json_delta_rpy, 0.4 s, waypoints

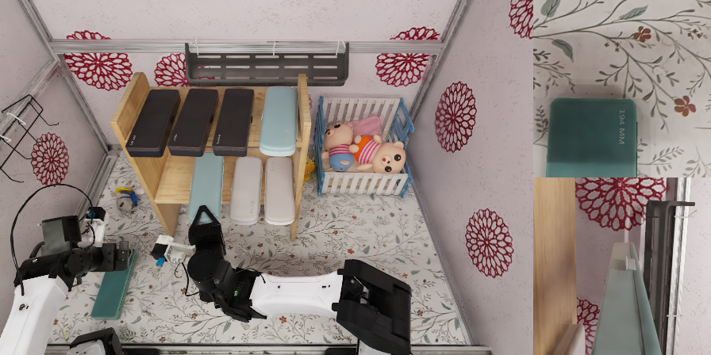R 262 81 280, 97 23 -1, 0 2 100, 19. L 236 344 141, 56 1 -83, 1 -100 -1, 91. Camera -127 -64 883, 64 0 -77, 0 -100 0

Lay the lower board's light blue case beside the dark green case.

{"right": {"position": {"x": -111.9, "y": -1.7, "z": -11.6}, "rotation": {"roll": 0.1, "pitch": -0.1, "yaw": 8.1}, "grip": 0.00}, "left": {"position": {"x": -11.5, "y": -52.2, "z": 71.6}, "rotation": {"roll": -0.8, "pitch": 2.2, "yaw": 8.8}, "grip": 1.00}}
